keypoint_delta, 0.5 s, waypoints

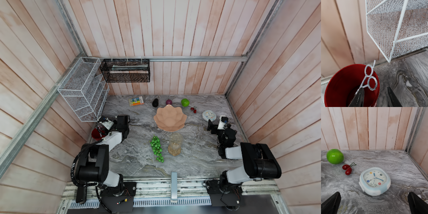R 386 765 498, 4 16 99, 100 1 -5, 94. L -375 751 446, -87 33 37, 38 -2 92, 32. Camera 891, 0 77 63, 100 0 0

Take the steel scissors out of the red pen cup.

R500500500 L496498501492495487499494494
